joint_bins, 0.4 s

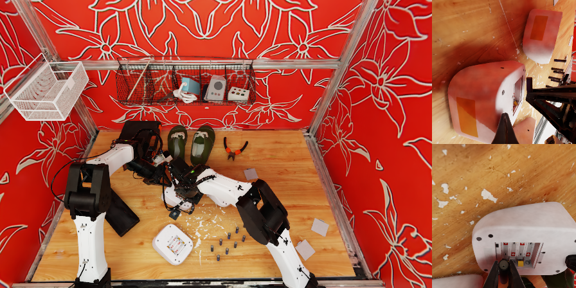R joints 49 127 100 -43 1 -105, 342 69 54, 25 24 -94, 42 85 33, 9. L joints -6 127 97 -65 45 18, 388 146 68, -14 -70 -70, -31 -64 70, 0. Camera -110 -45 873, 67 0 -75, 0 -100 0

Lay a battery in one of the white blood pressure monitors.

129 129 126 135 129 129 0 128 129 130 126 128 130 0
